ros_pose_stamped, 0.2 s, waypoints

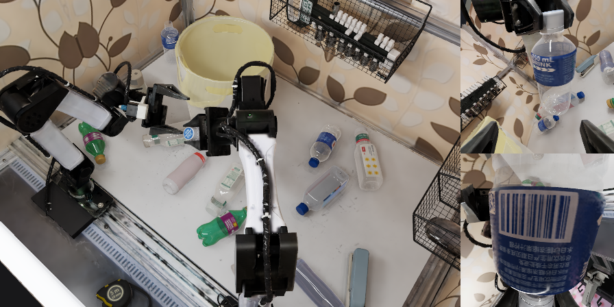R 186 31 322, -23 81 -54, -59 -55 -59, 30. L 247 123 261, 24 -96 13, -63 -26 -73, 80. Camera -203 -398 1065, 45 36 -82, 63 -77 0
right_pose: {position: {x: 0.1856, y: 0.0306, z: 0.3219}, orientation: {x: -0.846, y: 0.231, z: 0.246, w: 0.414}}
right_gripper: {position: 0.0297}
left_pose: {position: {x: 0.2471, y: 0.1229, z: 0.2608}, orientation: {x: 0.310, y: -0.582, z: 0.729, w: 0.184}}
left_gripper: {position: 0.0802}

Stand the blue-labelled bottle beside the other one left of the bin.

right_pose: {position: {x: 0.1816, y: 0.0323, z: 0.3445}, orientation: {x: -0.836, y: 0.208, z: 0.245, w: 0.445}}
right_gripper: {position: 0.0000}
left_pose: {position: {x: 0.2473, y: 0.1244, z: 0.2608}, orientation: {x: 0.312, y: -0.581, z: 0.728, w: 0.186}}
left_gripper: {position: 0.0813}
